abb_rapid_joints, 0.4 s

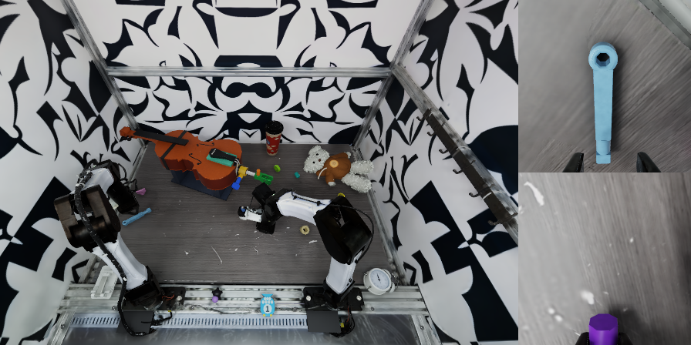R joints 39 103 63 -39 -9 -37, 253 -62 28, 3 24 -97, 97 -22 -2, 15. L joints 27 109 80 -59 1 -99, 316 464 60, 1 0 -100, 80 60 1, 33. Camera -137 -39 897, 61 -1 -79, 0 -100 1
T_ROB_R: MoveAbsJ [39.3,103.3,62.9,-39.4,-9.2,-37.3], vmax, fine, tool0;
T_ROB_R: g_MoveTo 14.9;
T_ROB_L: MoveAbsJ [27.4,109.1,79.8,-58.8,1.1,-99.4], vmax, fine, tool0;
T_ROB_L: g_MoveTo 32.5;

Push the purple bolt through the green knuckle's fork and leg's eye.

T_ROB_R: MoveAbsJ [43.6,97.3,62.2,-43.6,-2.8,-12.2], vmax, fine, tool0;
T_ROB_R: g_MoveTo 0.0;
T_ROB_L: g_MoveTo 33.0;
